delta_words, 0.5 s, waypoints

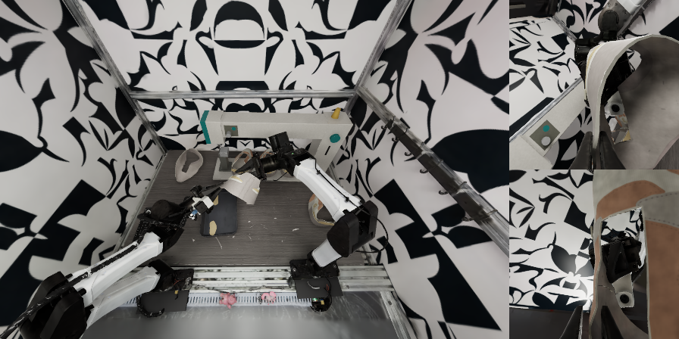R -52 461 347, -95 23 -23, 31 43 -85, 15. L -119 481 306, 81 -24 53, 53 68 -50, 6. Camera 802, 0 78 62, 100 -1 0

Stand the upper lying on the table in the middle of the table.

R right 1 up 3 away 1 tipaway 2 cw 1 close 15 L up 1 tipaway 0 close 6
